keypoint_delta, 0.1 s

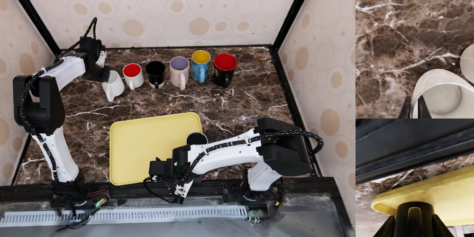R 41 773 251, 14 91 39, -94 0 33, 46. L -339 739 648, -6 87 49, 98 13 -11, 8. Camera 821, -1 86 51, 100 1 0

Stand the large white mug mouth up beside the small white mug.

R498506501498499503506501499 L500499500495501498511503497
